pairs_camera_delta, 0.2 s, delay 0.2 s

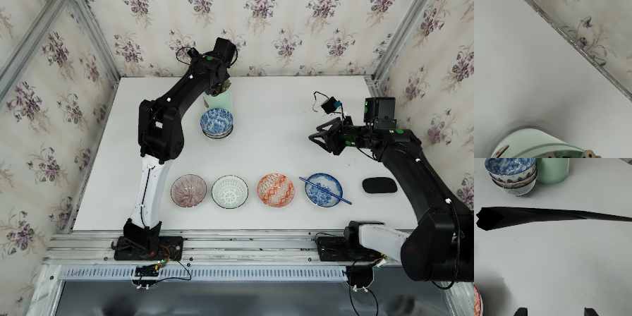R 238 -73 781, -61 -14 78, 65 -64 40, 37. L -100 -281 958, -24 -17 96, 75 -66 7, 13. Camera 818, -1 -52 -85

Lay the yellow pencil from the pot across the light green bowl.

R: position x=+0 y=+0 z=+0 grip=+1 | L: position x=+1 y=+1 z=+1 rotation rx=+0.0 ry=+0.0 rz=-0.1 grip=-13
